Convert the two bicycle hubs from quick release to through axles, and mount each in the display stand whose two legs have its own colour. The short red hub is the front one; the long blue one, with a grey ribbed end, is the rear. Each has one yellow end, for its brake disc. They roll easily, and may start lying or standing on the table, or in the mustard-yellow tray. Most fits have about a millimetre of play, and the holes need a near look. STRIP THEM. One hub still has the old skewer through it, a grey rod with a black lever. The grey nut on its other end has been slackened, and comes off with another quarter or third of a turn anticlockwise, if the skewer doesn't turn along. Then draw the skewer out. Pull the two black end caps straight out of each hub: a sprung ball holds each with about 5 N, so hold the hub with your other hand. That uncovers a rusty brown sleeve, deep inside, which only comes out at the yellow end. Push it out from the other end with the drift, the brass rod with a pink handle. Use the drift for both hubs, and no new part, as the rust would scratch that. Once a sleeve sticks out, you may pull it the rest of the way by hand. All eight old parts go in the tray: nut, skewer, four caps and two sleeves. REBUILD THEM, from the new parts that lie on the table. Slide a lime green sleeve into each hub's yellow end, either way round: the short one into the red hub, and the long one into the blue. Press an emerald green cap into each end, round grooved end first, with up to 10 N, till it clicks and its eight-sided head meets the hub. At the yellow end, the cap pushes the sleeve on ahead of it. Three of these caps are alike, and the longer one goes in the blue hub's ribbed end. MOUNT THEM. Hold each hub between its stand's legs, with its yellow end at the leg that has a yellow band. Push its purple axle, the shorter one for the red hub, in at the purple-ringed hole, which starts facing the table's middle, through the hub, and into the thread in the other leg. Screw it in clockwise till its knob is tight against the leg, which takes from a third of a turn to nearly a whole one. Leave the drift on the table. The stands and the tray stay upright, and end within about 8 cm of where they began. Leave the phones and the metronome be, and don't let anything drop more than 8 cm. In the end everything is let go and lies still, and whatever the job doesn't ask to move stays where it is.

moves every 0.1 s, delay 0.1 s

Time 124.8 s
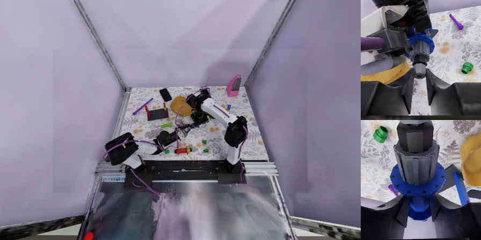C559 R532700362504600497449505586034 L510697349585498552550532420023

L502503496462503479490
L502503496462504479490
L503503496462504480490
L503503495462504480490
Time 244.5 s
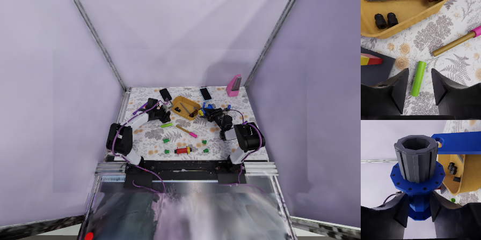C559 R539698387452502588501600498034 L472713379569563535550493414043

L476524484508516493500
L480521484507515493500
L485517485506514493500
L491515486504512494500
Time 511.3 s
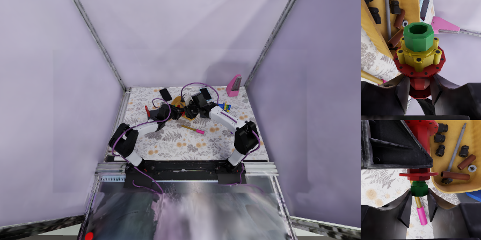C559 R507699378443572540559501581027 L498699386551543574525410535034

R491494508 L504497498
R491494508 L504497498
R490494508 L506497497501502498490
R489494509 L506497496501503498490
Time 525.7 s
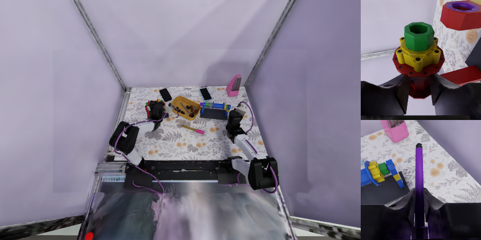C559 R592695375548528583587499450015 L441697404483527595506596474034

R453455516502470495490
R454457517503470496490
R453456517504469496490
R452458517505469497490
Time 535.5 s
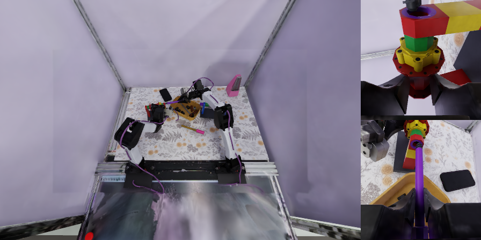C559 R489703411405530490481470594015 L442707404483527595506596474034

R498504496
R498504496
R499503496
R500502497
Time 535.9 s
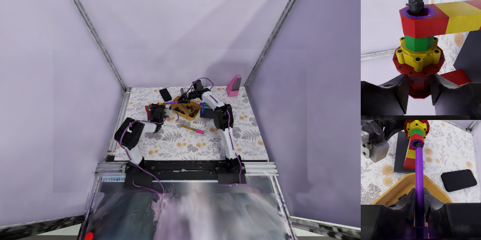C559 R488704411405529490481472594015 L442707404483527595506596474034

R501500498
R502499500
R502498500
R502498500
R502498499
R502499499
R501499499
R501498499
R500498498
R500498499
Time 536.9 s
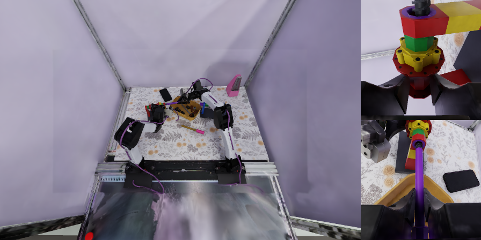C559 R488705410405530489481473594015 L442707404483527595506596474034

R500498499
R500498499
R500498499
R500498499
R500498500
R498498499
R497497499
R496497499
R496497500
R494497500
R493497500
R491497499
R488497499
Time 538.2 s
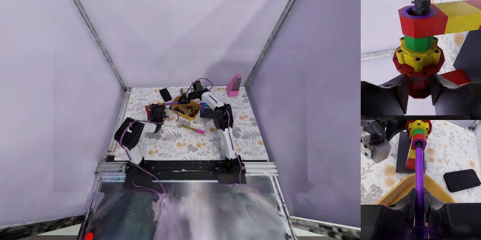C559 R488705410405530489481474595015 L441707404483527595506596474034

R485497499
R483497498
R481497498
R479497498503499501490
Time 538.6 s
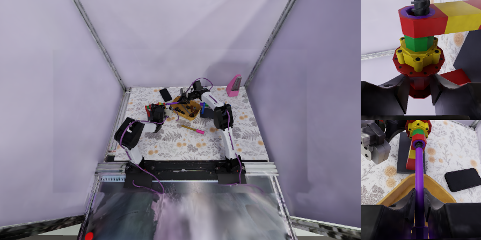C559 R488705410405530489482476595015 L441707404483527595506596474034

R500500500500500500490
hold
hold
hold
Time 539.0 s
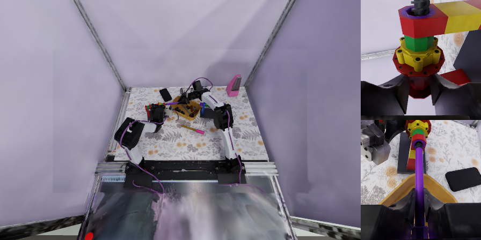C559 R488705410405530489482478596015 L441707404483527595506596474034

R499500505
R499500510500498500490
R499497509
R497497508
R497497504
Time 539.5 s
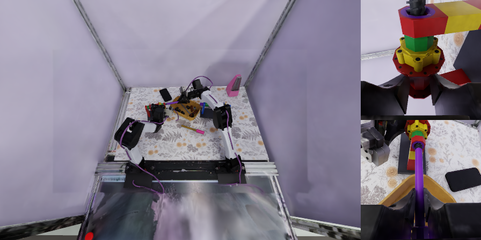C559 R488704410406531488481479596015 L441707404483527595506596474034

R497495501
R496497499503500501490
R495497495
R493499493
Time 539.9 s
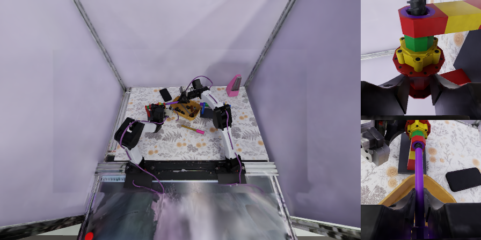C559 R488705410406531488481480596015 L441707404483527595506596474034

R493496493503499501490
R493499494
R492502495
R491504498
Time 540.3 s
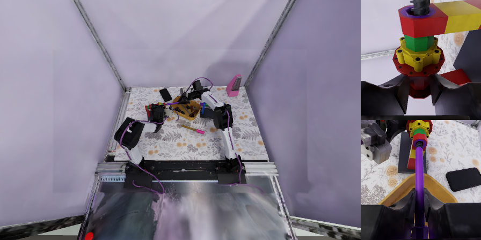C559 R488705410405530489481477596015 L441707404483527595506596474034

R492505500
R491504502
R491503505
R490501507
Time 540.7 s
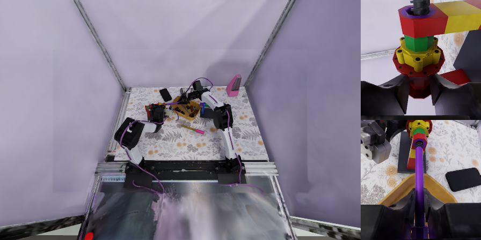C559 R488705410405530489481477595015 L441707404483527595506596474034

R492501509499500500490
R491499507
R492496505
R492498503
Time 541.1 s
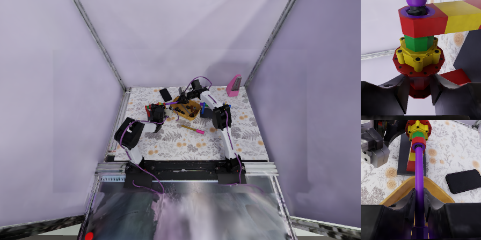C559 R486705410406531487480478596015 L441707404483527595506596474034

R491500500
R490501499
R491501500
R493498500
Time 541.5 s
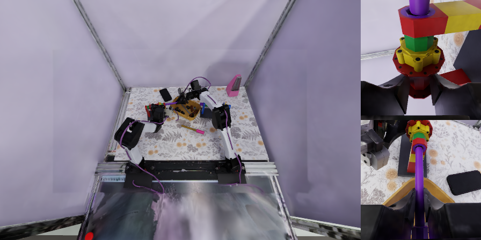C559 R485705409406530487480479596015 L441707404483527595506596474034

R494496500
R494497500
R500500500500500500490
hold
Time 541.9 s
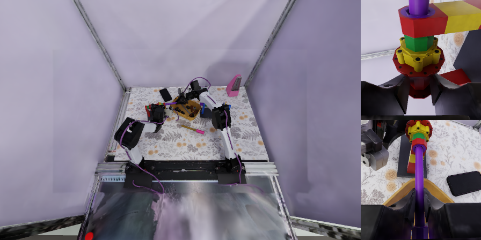C559 R484706409405530487480478596015 L441707404483527595506596474034

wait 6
R498498499
R496496499
R496496499
R495496499
R494496499
R492496499
R491496499
R489496498
R486496498
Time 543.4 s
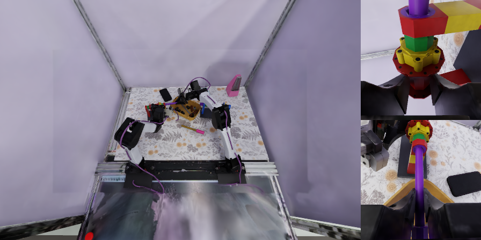C559 R484706409405530487480479596015 L441707404483527595506596474034

R484496497
R482496497
R483496498
R483496498
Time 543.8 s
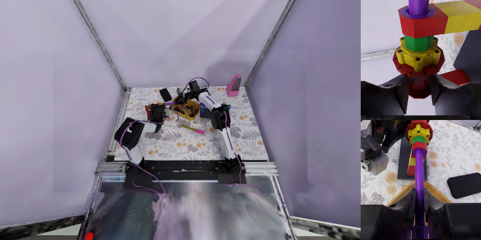C559 R482705409406530487480479596015 L441707404483527595506596474034

R483496498
R483496498
R482497498
R481497498
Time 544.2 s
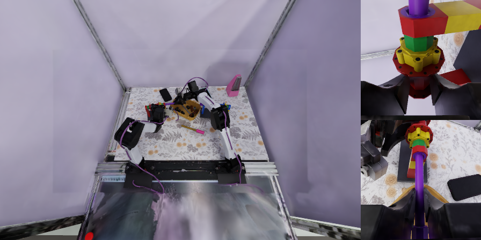C559 R480705408406531488481479596015 L441707404483527595506596474034

R482497498
R481497498
R481498498
R481498498
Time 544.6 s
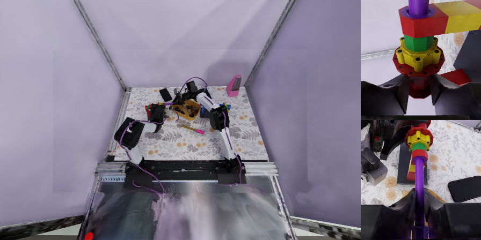C559 R478705408406531488481479596015 L441707404483527595506596474034

R480498498
R479498498
R480498498501499503490
R479499498501498503490
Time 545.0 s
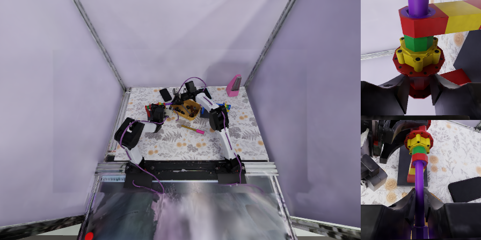C559 R476705407406532489482480596015 L441707404483527595506596474034

R478499498501498503490
R479499498501498503490
R479499498501498503490
R479500498501498503490
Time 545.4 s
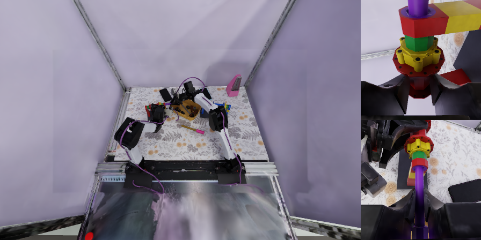C559 R473705407406532489482480596015 L441707404483527595506596474034

R481500499501498503490
R483500499501498503490
R485500499501498503490
R487500500501498503490
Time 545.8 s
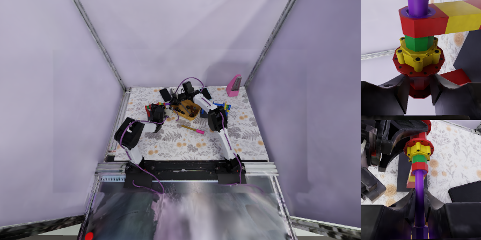C559 R472705406406532489482479596015 L441707404483527595506596474034

R487500500501498503490
R487500500501498503490
R489500500501498503490
R494500501
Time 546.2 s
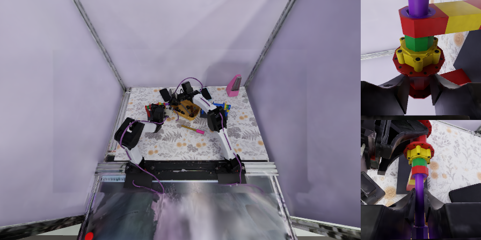C559 R469705406406531489481479596015 L441707404483527595506596474034

R499499501
R501499502
R502499502
R502499501
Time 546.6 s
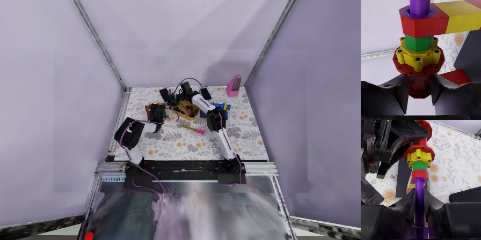C559 R468705406405530488481479596015 L441707404482527595506596474034

R502499501
R502499501
R502499501
R501499501
hold
R500499500500500500518
R500499500500500500518
R501499500500500500517
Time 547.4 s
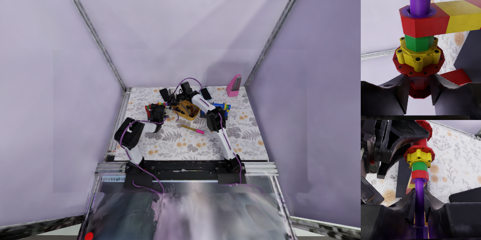C559 R468705406405529487480479596023 L441707404482527595506596474034

R501501502
R501502503
R501502503
R501502503
R511503506498501501510
R521504508495501504510
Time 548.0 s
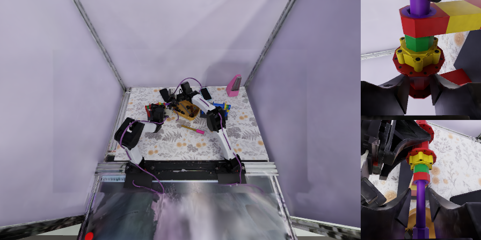C559 R468704405405528485479479595033 L441707404482527595506596474034

R529505509492500506507
R534507508490500507500
R531504505490499507500
R523500500492498507500
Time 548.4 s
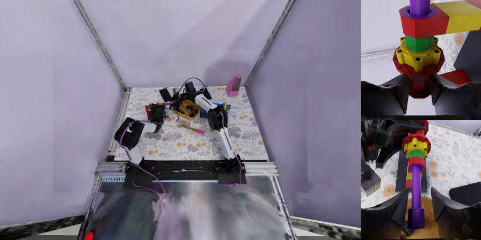C559 R475707409404524486482483597042 L441707404483527595506596474034

R515495495493496507500
R511495493494496506500
R512496494494497505500
R514498495494498504500
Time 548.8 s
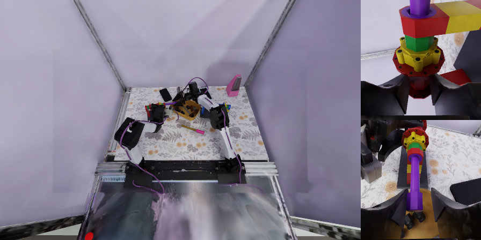C559 R479707410403517484482487597042 L441707404483527595506596474034

R515499497494498503500
R515497497495498503500
R512497497496498503500
R508498496496499502500
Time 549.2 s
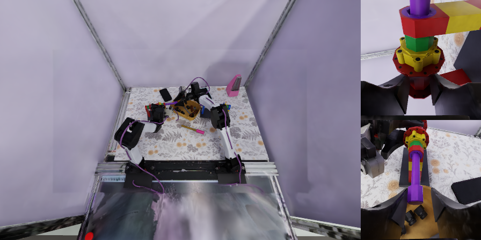C559 R482707411403514482481490598042 L441707404483527595506596474034

R506500495497499501500
R505502494496499500500
R505501494497499500500
R505501495497499500500
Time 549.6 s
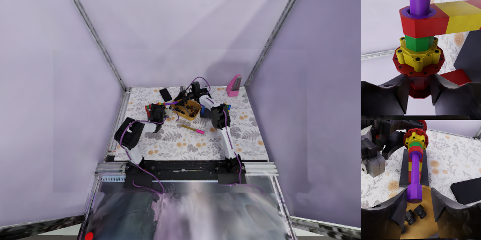C559 R482706411402513482481490598042 L441707404483527595506596474034

R505501495
R504497497
R503495499
R502492500
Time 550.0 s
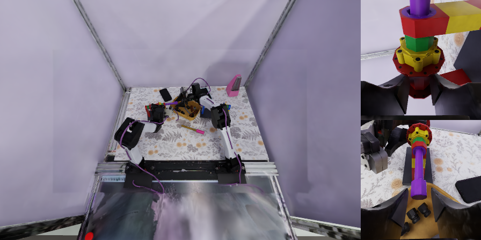C559 R483709409403512481480493598042 L441707404483527595506596474034

R500491500
R500492500
R499495499
hold
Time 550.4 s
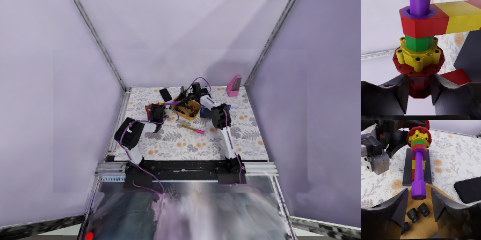C559 R484706409403512481480492598042 L441707404483527595506596474034

hold
R500503500
R500503500
R500502500
hold
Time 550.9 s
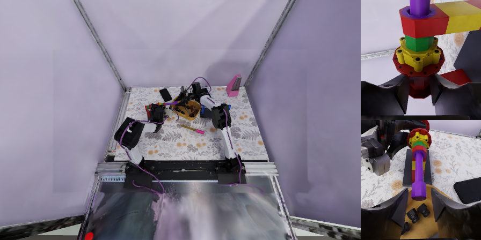C559 R484706409403512481480492598042 L441707404483527595506596474034

hold
hold
hold
hold
R499501501500500500460
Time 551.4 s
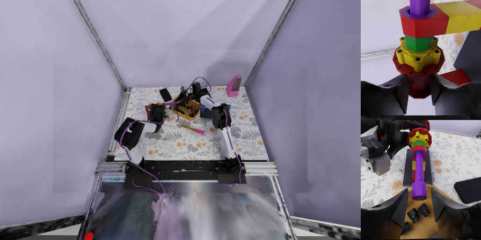C559 R484706409403512481480493598042 L441707404483527595506596474034

R499501501500501500460
R499501501500500500473
R499501501500500500478
R499501501501500500478
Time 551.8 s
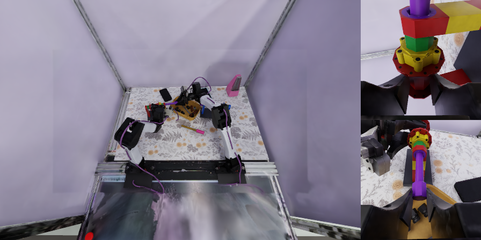C559 R484706409403512481480493598023 L441707404483527595506596474034

R499501501501500500478
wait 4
R497500500
R494500499
R492500498500500499490
R491499499
R489499499501501498490
R488498498
R488499498
R488499499500501498490
